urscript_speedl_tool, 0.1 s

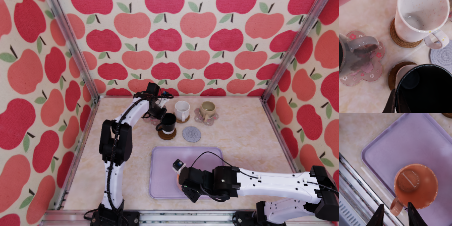R 70 736 237, -34 89 31, 67 0 74, 34. L -42 760 618, 34 88 34, 82 -9 -57, 5. Camera 882, 0 77 64, 100 0 0

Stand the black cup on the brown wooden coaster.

speedl(in_tool([0.000, 0.000, 0.000, 0.00, 0.00, 0.00]), a=5) # right
rq_move(159) # right
speedl(in_tool([0.001, 0.002, -0.008, 0.00, 0.00, 0.00]), a=5) # left
rq_move(255) # left
